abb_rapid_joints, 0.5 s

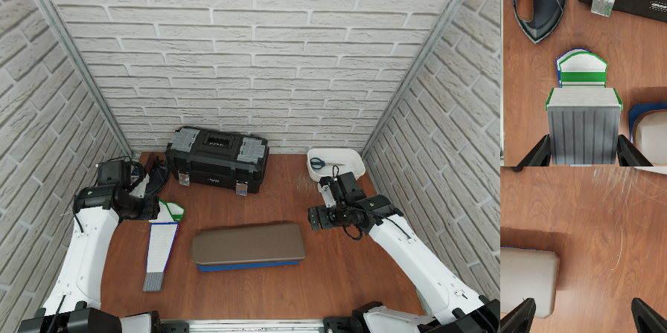R joints 18 74 69 -60 4 7, 291 -223 189, 41 7 -91, 17 -99 0, 93. L joints 9 80 79 -65 5 8, 314 338 213, 40 -2 -92, -1 -100 2, 56. Camera -44 44 864, 63 -4 -78, -3 -100 2
T_ROB_R: MoveAbsJ [18.5,74.4,68.9,-59.6,3.9,7.1], vmax, fine, tool0;
T_ROB_R: g_MoveTo 92.7;
T_ROB_L: MoveAbsJ [8.7,80.1,78.6,-65.5,4.5,7.8], vmax, fine, tool0;
T_ROB_L: g_MoveTo 55.9;

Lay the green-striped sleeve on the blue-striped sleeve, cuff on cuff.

T_ROB_R: g_MoveTo 93.1;
T_ROB_L: MoveAbsJ [12.6,67.1,49.6,-61.4,2.6,12.2], vmax, fine, tool0;
T_ROB_L: g_MoveTo 51.9;
